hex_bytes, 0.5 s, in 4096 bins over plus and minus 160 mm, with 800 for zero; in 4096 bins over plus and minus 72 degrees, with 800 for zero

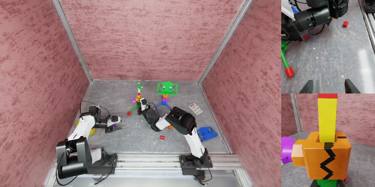R 6 744 514, -49 1 87, 87 0 49, 20. L -119 720 312, 86 49 16, 12 12 -99, 46. Camera 863, 2 78 63, 100 -3 0

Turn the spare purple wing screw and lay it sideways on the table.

80B7FA7788048088007FF73F7847EF85A7347057D0
